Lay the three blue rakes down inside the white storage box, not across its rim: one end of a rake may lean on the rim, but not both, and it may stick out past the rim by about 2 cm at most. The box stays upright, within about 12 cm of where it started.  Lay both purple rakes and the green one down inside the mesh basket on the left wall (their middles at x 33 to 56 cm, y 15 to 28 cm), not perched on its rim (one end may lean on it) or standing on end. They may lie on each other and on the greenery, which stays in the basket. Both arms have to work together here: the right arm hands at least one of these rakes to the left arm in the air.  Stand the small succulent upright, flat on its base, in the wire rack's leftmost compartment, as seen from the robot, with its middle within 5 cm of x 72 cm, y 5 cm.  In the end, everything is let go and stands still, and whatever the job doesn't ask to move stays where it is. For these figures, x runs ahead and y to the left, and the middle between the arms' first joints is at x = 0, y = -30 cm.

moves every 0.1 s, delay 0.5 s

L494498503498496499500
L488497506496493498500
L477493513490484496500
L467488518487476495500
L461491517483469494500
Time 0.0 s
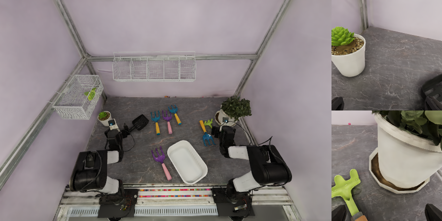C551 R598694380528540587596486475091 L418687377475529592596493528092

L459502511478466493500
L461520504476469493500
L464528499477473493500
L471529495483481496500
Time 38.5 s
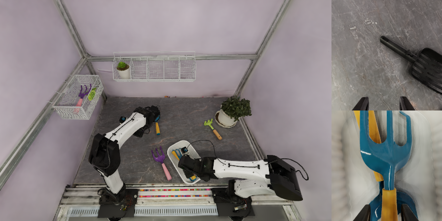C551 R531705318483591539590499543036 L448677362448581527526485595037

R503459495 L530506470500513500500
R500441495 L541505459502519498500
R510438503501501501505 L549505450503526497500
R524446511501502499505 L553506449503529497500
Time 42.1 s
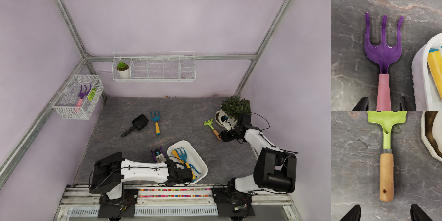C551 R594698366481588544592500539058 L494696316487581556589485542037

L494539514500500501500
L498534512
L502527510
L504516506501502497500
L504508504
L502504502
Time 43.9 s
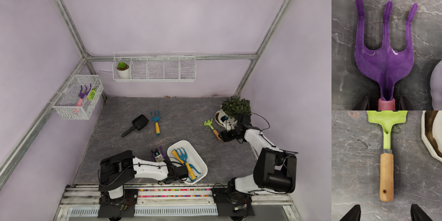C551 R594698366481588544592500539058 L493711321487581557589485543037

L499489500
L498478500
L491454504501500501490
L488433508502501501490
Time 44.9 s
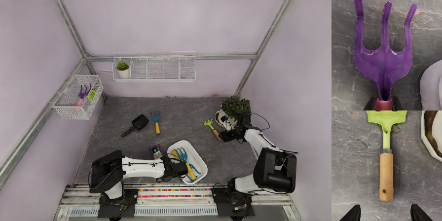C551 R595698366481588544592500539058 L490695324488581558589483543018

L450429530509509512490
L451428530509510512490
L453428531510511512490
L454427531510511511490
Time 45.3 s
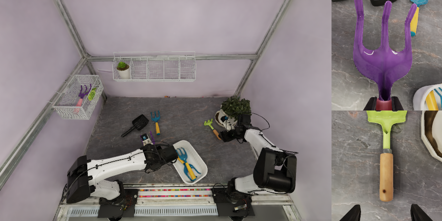C551 R595698366481588544592500539058 L474673333484576563590484541018

L459426532510513510490
L464426533510514508490
L467424535511516507490
L469424537512517506490
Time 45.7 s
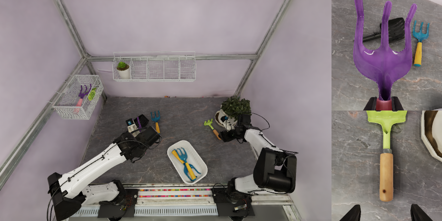C551 R595698366481588544592500539058 L456653343478569569592491538018

L470424540513518506490
L472423541514518507490
L472423542515519507490
L470423543515519507490
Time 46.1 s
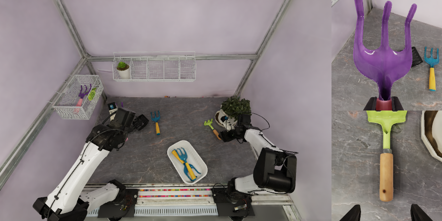C551 R595698366481588544592500539058 L436633351472563573593499537018

L463432544515518507490
L459442546514518507490
L457461546513517506490
L456471547512517506490
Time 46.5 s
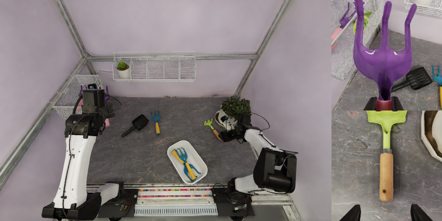C551 R595698366481588544592500539058 L420614362472556578595503532018

L463480543512516506490
L468478541514515506490
L481476532514514506490
L489470526515512507490
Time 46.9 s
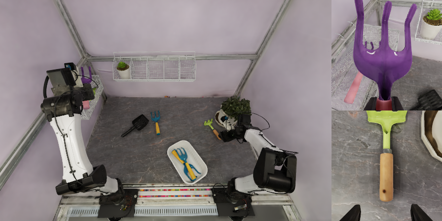C551 R595698366481588544592500539058 L399599374472549583596506528018

L500467518515510507490
L506466512514509506490
L508467510513507505490
L507469508512506505490
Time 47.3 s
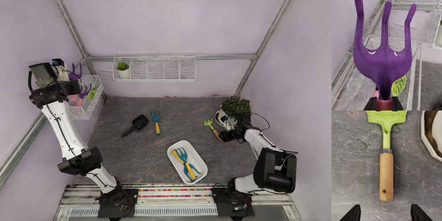C551 R595698366481588544592500539058 L382604385478549584597506522018

L506471508512506505490
L506472508511506505490
L505474507510505504490
L504479505508503503490
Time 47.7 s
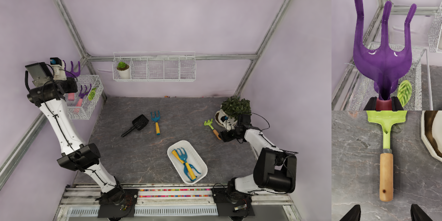C551 R595698366481588544592500539058 L381603388480546586598507519018

L501487504505501502490
L499497503
hold
L499502501
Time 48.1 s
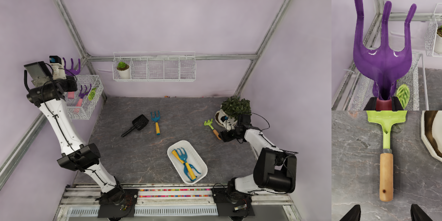C551 R595698366481588544592500539058 L382599389483541590598508516018

L500502500
hold
hold
hold
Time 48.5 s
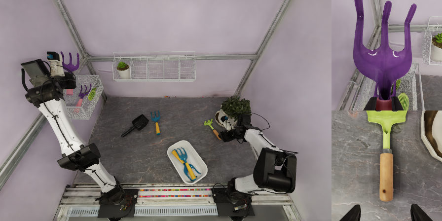C551 R595698366481588544592500539058 L382595390483536592598510514018

R499511502 L499511499497500499490
R498522504500501500500 L498521500495500498490
R496535506 L497539500489500496490
R495542506 L498547497484500496490
R495535508 L499548494482500496490
R496525511 L499555493478500495490
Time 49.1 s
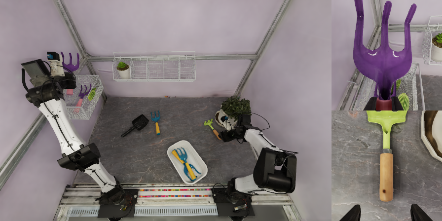C551 R595698367481588544592500539058 L382596390483536592599509514018

R497512510503501500500 L497566495474500494490
R498505507 L495572496472500493490
R497502502 L496561494476500494490
R497502499 L500548491482500496490
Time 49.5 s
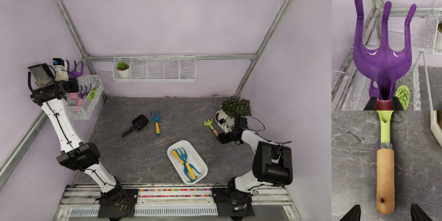C551 R594710367481589541592502538058 L381607391485547587599506513018

R496503498 L503533490487500498490
R496503498 L503527491490500499490
R497503497 L504515492493501500490
R498503497 L504509493495501501490
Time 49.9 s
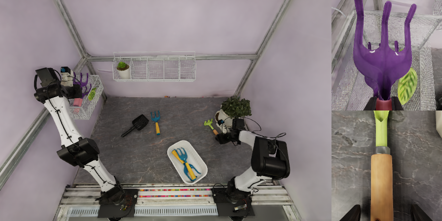C551 R595712370482588544593500538058 L378626392489567574599502513018

R499502498 L504504493496501501490
L504504493497501500490
L504504493497501500490
L504504493497501500490
